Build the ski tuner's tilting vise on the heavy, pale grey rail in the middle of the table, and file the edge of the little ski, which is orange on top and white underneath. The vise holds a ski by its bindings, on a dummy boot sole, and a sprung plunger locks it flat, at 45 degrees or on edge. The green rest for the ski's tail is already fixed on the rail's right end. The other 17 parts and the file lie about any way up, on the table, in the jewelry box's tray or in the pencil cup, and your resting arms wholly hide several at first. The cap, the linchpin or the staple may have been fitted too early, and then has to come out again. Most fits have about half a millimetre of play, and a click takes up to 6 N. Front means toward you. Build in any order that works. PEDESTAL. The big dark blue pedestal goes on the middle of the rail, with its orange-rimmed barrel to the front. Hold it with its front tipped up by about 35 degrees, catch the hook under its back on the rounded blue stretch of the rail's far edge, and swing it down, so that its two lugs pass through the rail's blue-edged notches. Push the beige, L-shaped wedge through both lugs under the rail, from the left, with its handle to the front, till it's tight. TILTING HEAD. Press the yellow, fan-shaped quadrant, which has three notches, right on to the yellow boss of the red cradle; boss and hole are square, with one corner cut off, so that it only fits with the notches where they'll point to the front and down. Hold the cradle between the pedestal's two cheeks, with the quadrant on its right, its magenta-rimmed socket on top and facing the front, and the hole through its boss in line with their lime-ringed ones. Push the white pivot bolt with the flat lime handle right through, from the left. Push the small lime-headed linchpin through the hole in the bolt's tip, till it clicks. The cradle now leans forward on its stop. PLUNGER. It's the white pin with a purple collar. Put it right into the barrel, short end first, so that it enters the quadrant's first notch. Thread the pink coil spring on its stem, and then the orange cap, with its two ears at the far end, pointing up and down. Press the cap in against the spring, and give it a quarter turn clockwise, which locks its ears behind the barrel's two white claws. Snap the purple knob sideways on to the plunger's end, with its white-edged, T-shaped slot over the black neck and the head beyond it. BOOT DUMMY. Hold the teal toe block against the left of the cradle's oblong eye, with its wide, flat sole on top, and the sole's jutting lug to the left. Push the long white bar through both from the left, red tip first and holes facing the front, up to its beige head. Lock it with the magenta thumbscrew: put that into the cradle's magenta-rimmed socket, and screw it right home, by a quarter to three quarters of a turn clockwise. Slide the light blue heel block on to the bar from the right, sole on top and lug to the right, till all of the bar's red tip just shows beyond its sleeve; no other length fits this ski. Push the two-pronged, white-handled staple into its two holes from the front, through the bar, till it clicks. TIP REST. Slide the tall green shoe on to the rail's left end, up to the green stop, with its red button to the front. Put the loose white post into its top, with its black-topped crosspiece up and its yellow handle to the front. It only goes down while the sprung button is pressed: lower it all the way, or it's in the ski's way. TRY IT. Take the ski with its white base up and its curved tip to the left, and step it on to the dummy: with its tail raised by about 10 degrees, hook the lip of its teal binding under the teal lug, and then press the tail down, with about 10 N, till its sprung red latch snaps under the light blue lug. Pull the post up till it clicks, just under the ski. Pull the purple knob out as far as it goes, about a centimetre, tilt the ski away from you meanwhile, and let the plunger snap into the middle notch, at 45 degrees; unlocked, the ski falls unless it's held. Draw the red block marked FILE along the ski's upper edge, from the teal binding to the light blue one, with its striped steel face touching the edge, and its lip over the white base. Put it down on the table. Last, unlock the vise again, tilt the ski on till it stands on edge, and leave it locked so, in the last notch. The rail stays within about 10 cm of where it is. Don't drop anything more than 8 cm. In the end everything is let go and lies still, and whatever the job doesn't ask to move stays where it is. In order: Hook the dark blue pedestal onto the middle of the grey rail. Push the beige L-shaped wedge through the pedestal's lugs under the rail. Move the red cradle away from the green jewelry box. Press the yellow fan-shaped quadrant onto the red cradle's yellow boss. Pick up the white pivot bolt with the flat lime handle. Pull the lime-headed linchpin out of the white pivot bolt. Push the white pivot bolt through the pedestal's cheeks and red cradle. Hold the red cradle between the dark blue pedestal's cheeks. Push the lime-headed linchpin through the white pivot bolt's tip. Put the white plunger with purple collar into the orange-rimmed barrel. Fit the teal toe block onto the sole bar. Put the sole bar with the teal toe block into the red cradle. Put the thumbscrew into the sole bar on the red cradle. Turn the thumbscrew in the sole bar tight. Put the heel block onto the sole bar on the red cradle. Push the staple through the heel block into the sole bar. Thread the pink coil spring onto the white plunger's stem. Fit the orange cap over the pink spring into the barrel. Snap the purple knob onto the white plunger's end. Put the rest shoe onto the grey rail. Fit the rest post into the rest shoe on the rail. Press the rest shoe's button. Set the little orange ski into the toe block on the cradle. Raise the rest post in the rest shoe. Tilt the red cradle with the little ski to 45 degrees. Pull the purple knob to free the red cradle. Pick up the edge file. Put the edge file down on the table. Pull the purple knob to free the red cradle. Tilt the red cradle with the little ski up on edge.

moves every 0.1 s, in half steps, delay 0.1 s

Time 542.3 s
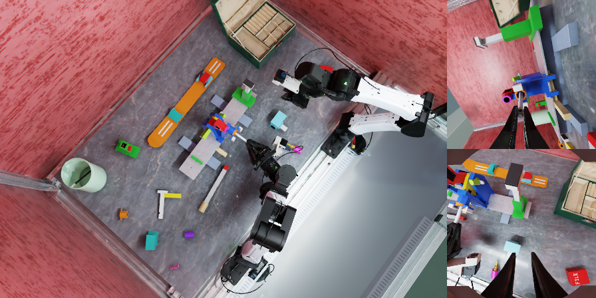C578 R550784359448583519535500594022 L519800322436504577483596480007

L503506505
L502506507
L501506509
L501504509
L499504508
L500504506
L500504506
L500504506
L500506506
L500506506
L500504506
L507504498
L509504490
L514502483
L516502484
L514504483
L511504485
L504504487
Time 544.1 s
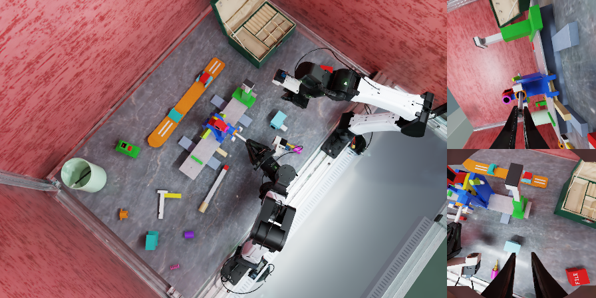C578 R550784359448583519535500594022 L519800322436504577483597480007

L499504489
L499504491
L501504492
L497504495
L497502495
L495502496
L492502498
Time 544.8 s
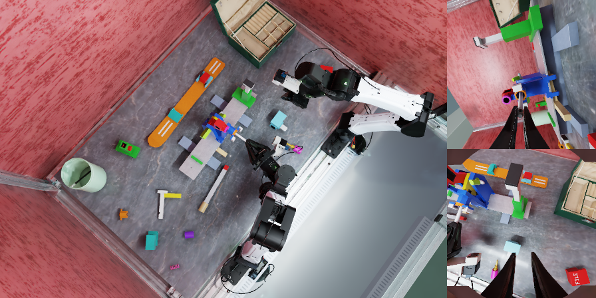C578 R550784359448583519535500594022 L519800322437504577483597480007

L492502498
L492502498
L492502498
L492502498
L492502498
L492502498
L492502498
L492502498
L504500495
L513498492
L518496491
L520496490
L518496491
L515496492
L508496494
L503496497
L503496499
L504496499
L502496501
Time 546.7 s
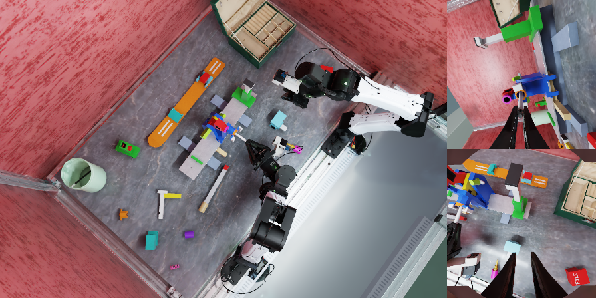C578 R550784359448583519535500594022 L519800322436504577483597481007

L501496503
L499496504
L498496506
L499496504
L499494504
L497496503
L497496503
L497494503
L497496503
L497496503
L497496503
L505500497
L513502492
L516506488
L519506487
L516506488
L514506490
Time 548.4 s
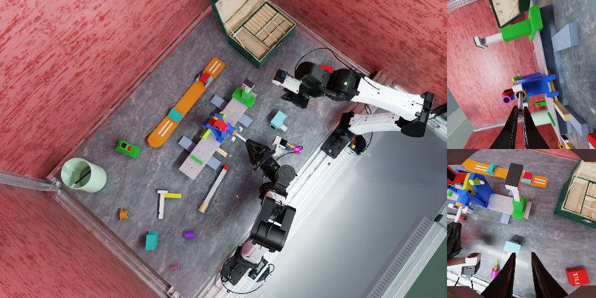C578 R550784359448583519535500594022 L519800322436504577483597481007

L507508492
L502508494
L501508496
L501506496
L501506498
L498506499
L497506501
L495506503
L496506501
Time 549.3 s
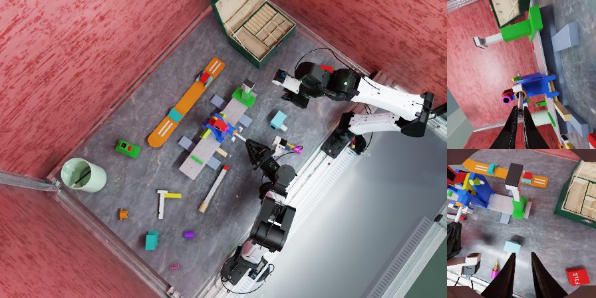C578 R550784359448583519535500594022 L519800322437504577483597480007

L496506501
L496506501
L496506501
L496506501
L496506501
L496506501
L496506501
L504502495
L510500489
L516498484
L516498484
L513498485
L511500485
L506500487
L501500490
L499500491
L500500494
L499500496
L497498497
L495498496
